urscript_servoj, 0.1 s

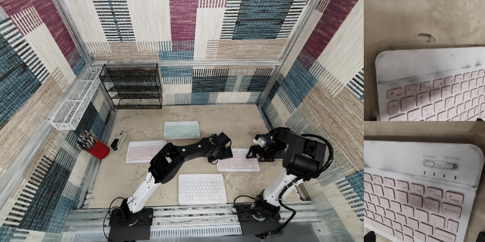R joints -27 106 65 -59 -23 -26, 273 -375 33, 0 42 -91, -6 -91 -42, 93. L joints -57 134 104 -29 7 -59, 290 -185 37, 16 -49 -86, -4 -87 49, 93. Camera -114 66 884, 63 -2 -78, -3 -100 0
servoj([-0.4671, 1.8485, 1.1292, -1.0262, -0.3940, -0.4589]) # right
rq_move(0) # right
servoj([-0.9963, 2.3416, 1.8229, -0.5137, 0.1217, -1.0295]) # left
rq_move(0) # left

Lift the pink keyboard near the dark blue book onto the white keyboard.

servoj([-0.4202, 1.8379, 1.1023, -0.9848, -0.4054, -0.4228]) # right
servoj([-1.0160, 2.3966, 1.9018, -0.5636, 0.1079, -1.0507]) # left
